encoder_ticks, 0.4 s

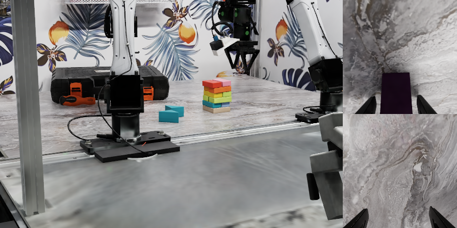R joints 4 119 103 -73 0 -86, 402 -276 99, 0 1 -100, 100 0 0, 77. L joints -23 108 67 -49 0 -7, 302 183 19, 0 -1 -100, -25 -97 1, 52. Camera -1104 759 360, 87 -45 -23, -46 -89 0
2098,3401,3218,1220,2045,1069,77,1791,3272,2809,1492,2054,1969,52

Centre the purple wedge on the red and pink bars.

2098,3401,3218,1220,2045,1069,77,1791,3272,2809,1492,2054,1969,21
